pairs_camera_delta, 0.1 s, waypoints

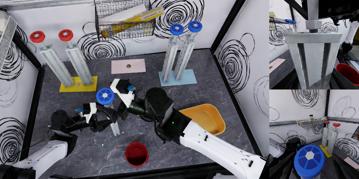R -95 22 559, -93 -28 23, 36 -80 48, 91. L -94 96 675, 96 -26 9, 27 83 -48, 61. Camera 865, -1 -50 -87

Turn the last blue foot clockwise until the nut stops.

R: position x=-1 y=+8 z=-20 rotation rx=+1.5 ry=-13.0 rz=-17.8 grip=+1 | L: position x=+2 y=+2 z=+2 rotation rx=+0.2 ry=-0.3 rz=+0.5 grip=-22
